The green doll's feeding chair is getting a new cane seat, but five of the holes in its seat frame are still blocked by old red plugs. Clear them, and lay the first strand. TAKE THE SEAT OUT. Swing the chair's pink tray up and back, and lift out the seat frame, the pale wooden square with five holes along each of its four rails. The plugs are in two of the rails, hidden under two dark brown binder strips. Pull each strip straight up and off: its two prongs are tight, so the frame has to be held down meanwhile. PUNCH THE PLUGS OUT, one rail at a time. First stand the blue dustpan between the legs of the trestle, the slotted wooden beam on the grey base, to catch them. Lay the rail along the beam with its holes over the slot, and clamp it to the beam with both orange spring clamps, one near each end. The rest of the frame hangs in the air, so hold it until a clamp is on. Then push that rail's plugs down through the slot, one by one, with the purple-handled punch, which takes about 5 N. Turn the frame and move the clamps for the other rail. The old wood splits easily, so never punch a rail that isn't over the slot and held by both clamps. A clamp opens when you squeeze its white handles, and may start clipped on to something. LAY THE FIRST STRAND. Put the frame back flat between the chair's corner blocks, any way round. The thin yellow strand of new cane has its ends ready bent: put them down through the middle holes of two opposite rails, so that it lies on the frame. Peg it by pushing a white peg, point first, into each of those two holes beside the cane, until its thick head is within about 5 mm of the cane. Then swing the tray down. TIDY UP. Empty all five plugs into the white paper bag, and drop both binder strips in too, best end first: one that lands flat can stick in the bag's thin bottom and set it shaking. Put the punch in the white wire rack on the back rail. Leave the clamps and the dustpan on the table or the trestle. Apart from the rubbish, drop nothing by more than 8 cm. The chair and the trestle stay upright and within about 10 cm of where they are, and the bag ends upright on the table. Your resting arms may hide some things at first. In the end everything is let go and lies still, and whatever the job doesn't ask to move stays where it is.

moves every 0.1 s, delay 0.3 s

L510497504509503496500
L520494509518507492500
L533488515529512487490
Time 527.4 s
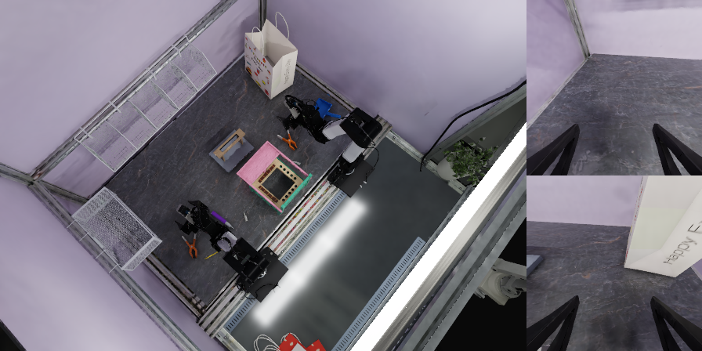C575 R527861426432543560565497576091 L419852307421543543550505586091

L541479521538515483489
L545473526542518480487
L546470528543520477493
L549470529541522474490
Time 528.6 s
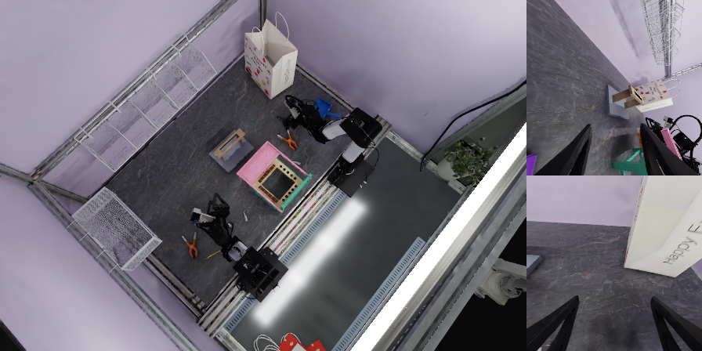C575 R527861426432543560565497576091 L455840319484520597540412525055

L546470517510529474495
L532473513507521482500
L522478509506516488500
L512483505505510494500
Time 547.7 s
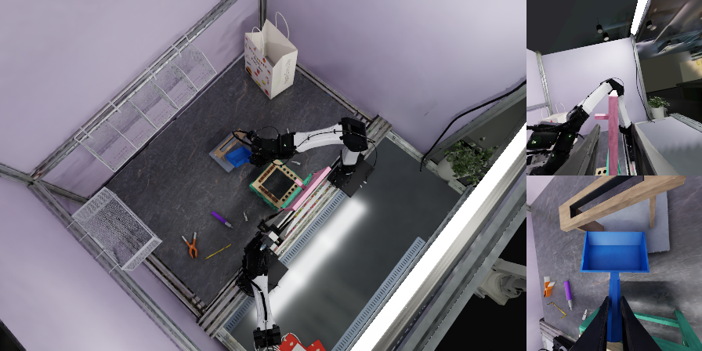C575 R490853357442581500567548557015 L522787287566460563574520435038

R495504507504499501490
R494505506505498500490
R495505505505498499490
R494504505507498497490
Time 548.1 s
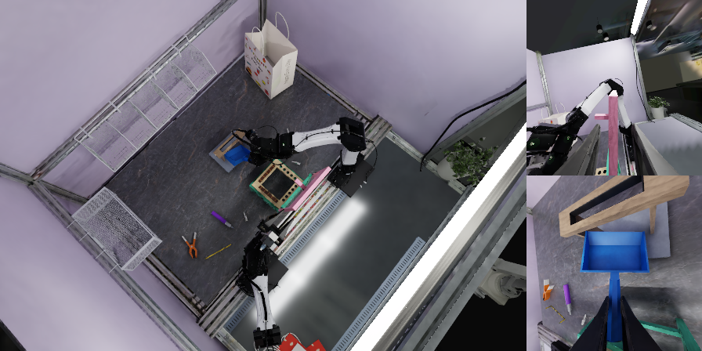C575 R488854359441580502566548558015 L522787287566460563574520435038

R492500505509498496490
R491497505509499496490
R492497505510499494490
R495500503511498493490
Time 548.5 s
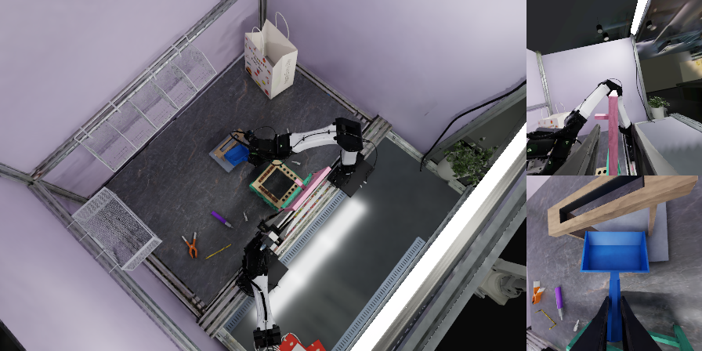C575 R487857361444582506567542561015 L522787287566460563574520435038

R497502503510498492490
R498503503510498492490
R497502503511498492490
R497501503510498493490
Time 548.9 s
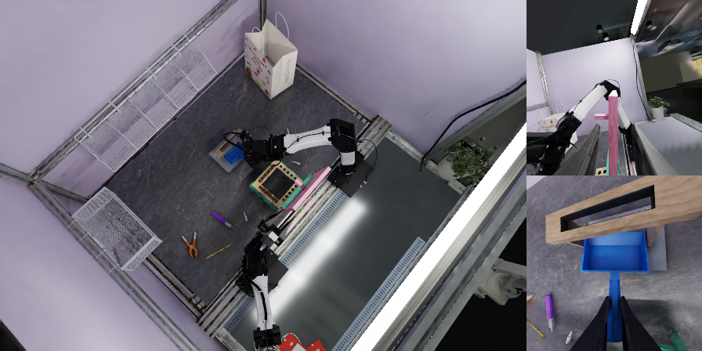C575 R485858363448584513569533565015 L522787287566460563574520435038

R497501504510498493490
R497502504509498494490
R498501504508499495490
R498502504508499495490
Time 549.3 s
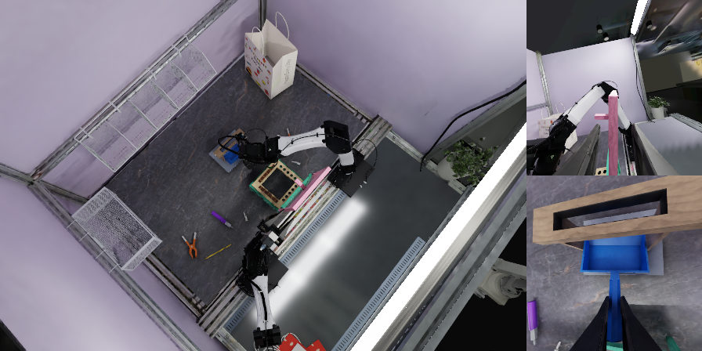C575 R483860364453586519570522568015 L522787287566460563574520435038

R497501504509499496490
R496501504509499496490
R497501504508499496490
R497501505508499496490
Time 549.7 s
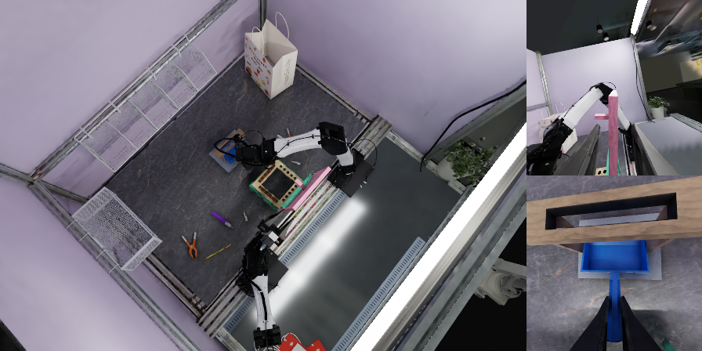C575 R482861365457587525570515570015 L522787287566460563574520435038

R497501505508500497490
R497501506507500497490
R497501507506500498490
R497501508505500499490
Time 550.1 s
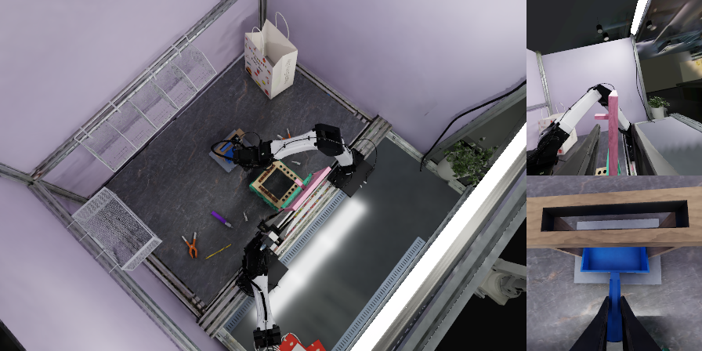C575 R481863367459586530569508571015 L522787287566460563574520435038

R498501507504500499490
R496502507504500500490
R495503507503501500490
R495503507503501501490
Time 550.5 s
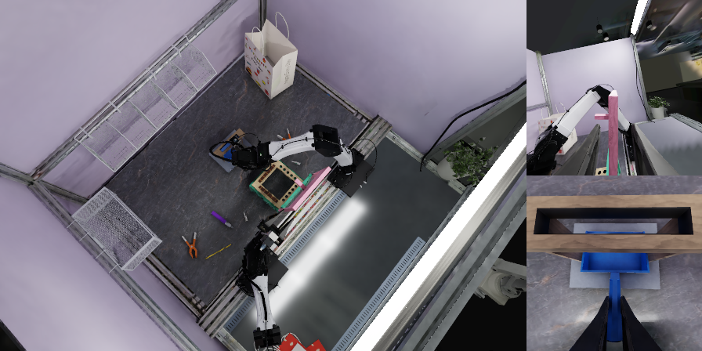C575 R480864368459585533569505572015 L522787287566460563574520435038

R497502505
R499502503
R500502503
R501502503
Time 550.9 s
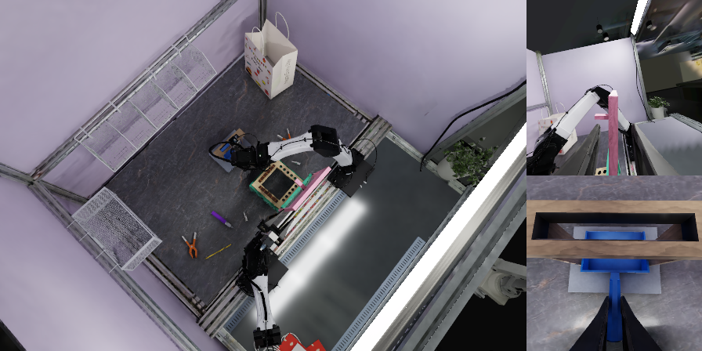C575 R478864369458584535569504572015 L522787287566460563574520435038

R501502503
R501501502
R501501502
R501501501
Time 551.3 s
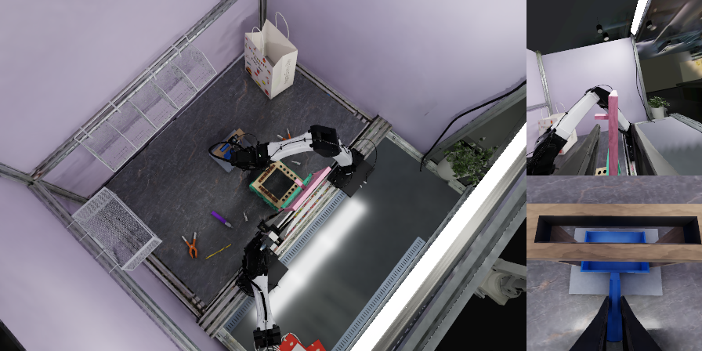C575 R478865369458583536569504572015 L522787287566460563574520435038

hold
hold
R501501499500500499514 L495487496502494500500
R501501498499500499507 L490473493504488500500
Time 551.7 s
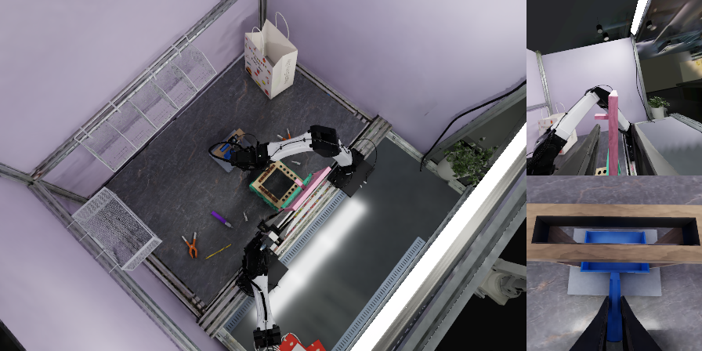C575 R478865370458583537569503572015 L522787287566460563574520435038

R501500498499500499525 L480457489505477502500
R500498497499500500517 L472452490504469504500
R499496497499500501511 L468495508489471511507
R499496497 L467542527473477516507
R503488493 L472583539461487518506
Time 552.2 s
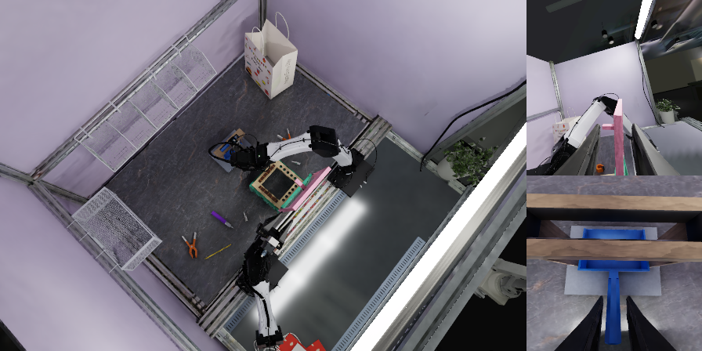C575 R479866370460584537569502572040 L519773282555455570583526451038

R508479489 L485595534456500517500
R510472487 L491594527456506517505
R511464486 L486592523457503518500
R508462487499500505500 L476593516456499517506
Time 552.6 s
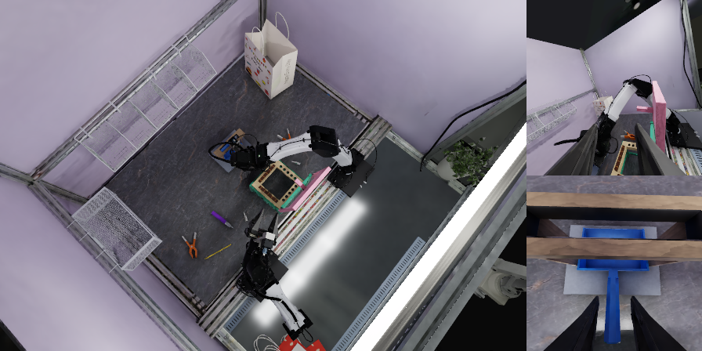C575 R480866370461585537569501572040 L507784292536484592591530470047

R506465489500500505500 L468592509455495517500
R504474493500501504500 L457582500455491515507
R502480495500501504500 L449573493455489513505
R501483496500501504500 L441561485456487510507
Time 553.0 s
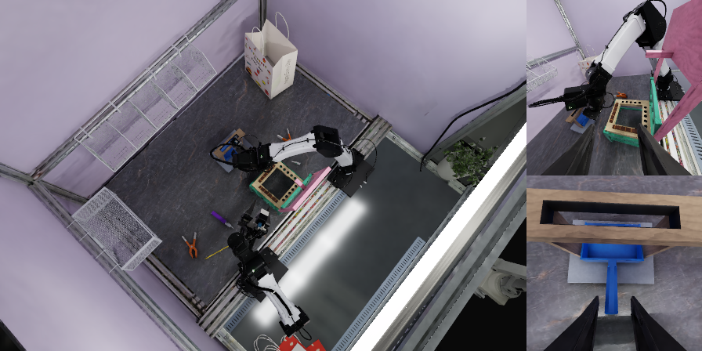C575 R483860366461585536569500573040 L497811301531538587588522459055

R500483496500500504500 L438552480457485507505
R500483496500500504500 L436544475458483504508
R500483496499500504500 L435539472459481501505
R499484496499500504500 L433535471459480500507
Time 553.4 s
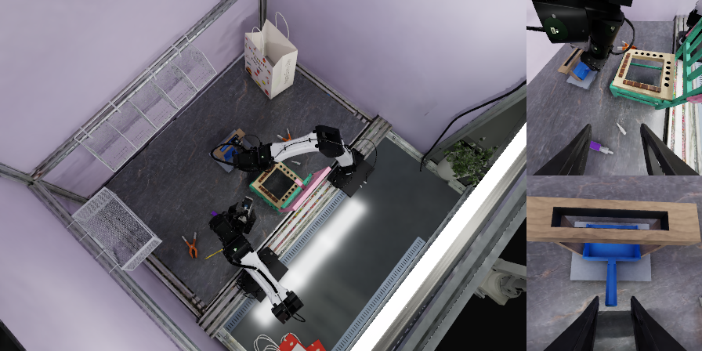C575 R483860366462585537569500572040 L480827301516573567593511466062

R499488498500500504500 L433534470459479499505
R499494499 L433534470458478498508
L434534469458476497505
R500503500 L436532468458475498507
